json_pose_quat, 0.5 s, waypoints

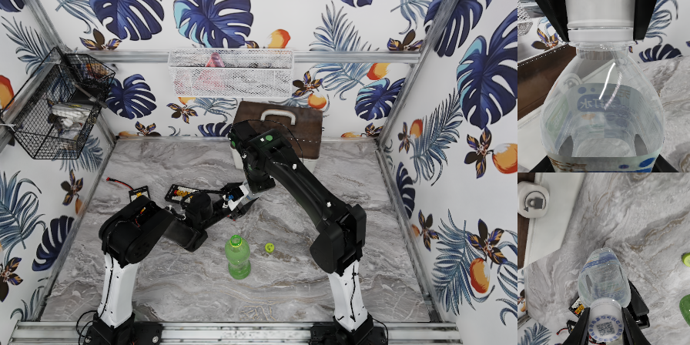R 380 -55 210, 35 3 -94, -89 -31 -34, 29. L 406 -31 120, 60 -80 -1, -74 -56 -36, 60. Camera -122 -60 885, 62 0 -78, 0 -100 0
{"right": {"position": [0.380, -0.055, 0.210], "rotation": [0.117, -0.798, 0.576, -0.133], "gripper": 0.029}, "left": {"position": [0.406, -0.031, 0.120], "rotation": [0.191, 0.566, -0.428, 0.679], "gripper": 0.060}}

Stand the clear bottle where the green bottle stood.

{"right": {"position": [0.381, -0.055, 0.209], "gripper": 0.023}, "left": {"position": [0.405, -0.031, 0.116], "rotation": [0.190, 0.568, -0.429, 0.676], "gripper": 0.092}}
